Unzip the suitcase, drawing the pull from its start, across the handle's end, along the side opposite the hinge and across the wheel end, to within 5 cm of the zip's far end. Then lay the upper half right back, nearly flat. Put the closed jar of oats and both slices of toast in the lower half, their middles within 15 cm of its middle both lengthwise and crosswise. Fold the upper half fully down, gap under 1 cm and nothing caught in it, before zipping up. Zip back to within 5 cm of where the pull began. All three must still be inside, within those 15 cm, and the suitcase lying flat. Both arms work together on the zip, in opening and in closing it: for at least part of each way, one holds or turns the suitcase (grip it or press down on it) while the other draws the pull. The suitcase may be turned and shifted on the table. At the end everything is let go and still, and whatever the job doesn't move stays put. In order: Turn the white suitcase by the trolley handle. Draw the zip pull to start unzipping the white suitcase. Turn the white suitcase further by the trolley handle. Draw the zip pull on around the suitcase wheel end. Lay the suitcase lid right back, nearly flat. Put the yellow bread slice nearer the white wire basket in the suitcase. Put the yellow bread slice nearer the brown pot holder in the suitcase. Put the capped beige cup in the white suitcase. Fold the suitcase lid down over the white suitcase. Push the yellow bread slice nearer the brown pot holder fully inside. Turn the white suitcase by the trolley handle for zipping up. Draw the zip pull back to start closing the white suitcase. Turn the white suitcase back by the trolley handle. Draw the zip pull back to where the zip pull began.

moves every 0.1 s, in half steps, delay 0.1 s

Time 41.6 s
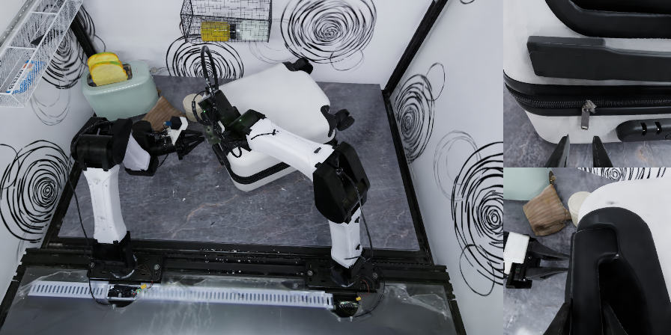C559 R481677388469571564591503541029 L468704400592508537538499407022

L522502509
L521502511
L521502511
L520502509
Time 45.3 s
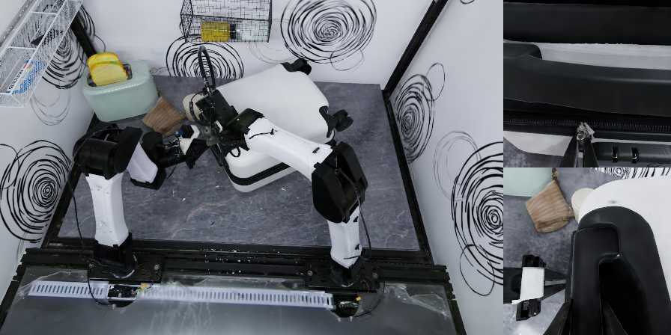C559 R480677387469573561590503543029 L475704393586514550550501414006

R511500514504504496490 L543484398498516500500
R513500517506506498490 L553488385496520500500
R513500519506506498490 L560488371494524498500
R513500523508508498490 L568486367494528498500
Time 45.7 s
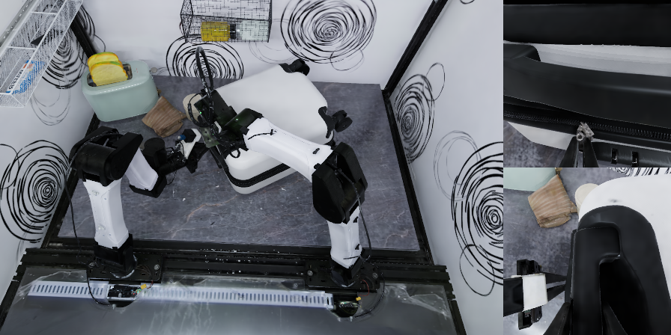C559 R480677385469574559589502545029 L474704390577518562562504422005

R513500529508508500490 L574482362494532496500
R512498535510510502490 L574482372494540492500
R510498542512512503490 L578490370490544490500
R510498548514514505490 L578490376489550488500
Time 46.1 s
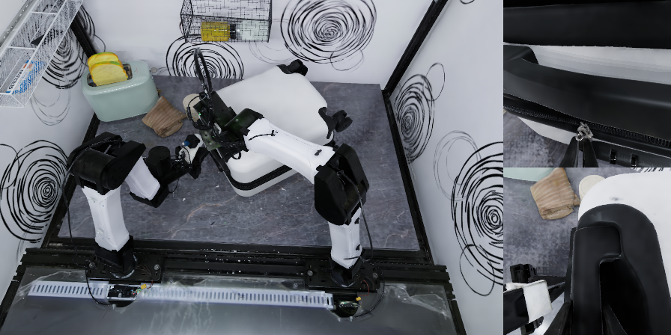C559 R480677382469576557588501547029 L474704387567521571571508430005

R508498550514514505490 L584496368487550489500
R508498550514514505490 L584496370485554487500
R508498550514514505490 L584496370485558487500
R508498550514516505490 L584496372485562487500
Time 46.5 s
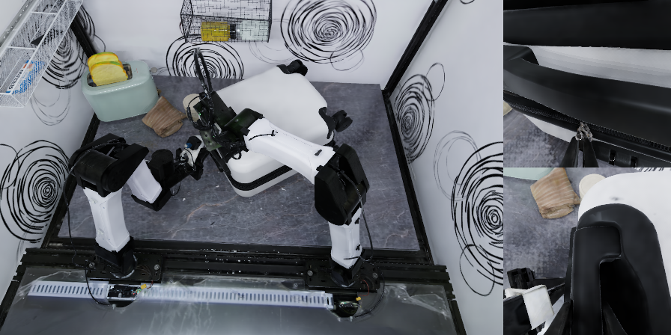C559 R480677382469577556588501547029 L474704386563521575575511435005

R508498550514516505490 L584496372485562487500
R508498550514516505490 L584496372485564485500
R508498550514516505490 L584496372483564485500
R508498552514516507490 L584496374483564485500
